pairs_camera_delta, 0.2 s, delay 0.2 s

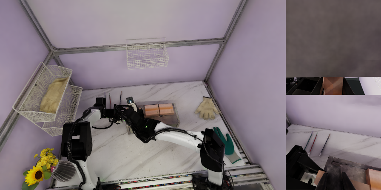R -67 79 776, -26 -42 87, 95 -28 15, 22. L -87 111 818, 100 -1 6, -5 -76 64, 20. Camera 882, -2 -63 -78

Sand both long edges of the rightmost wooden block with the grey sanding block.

R: position x=-21 y=+11 z=+6 rotation rx=-2.2 ry=-1.9 rz=-0.9 grip=-22 | L: grip=-20
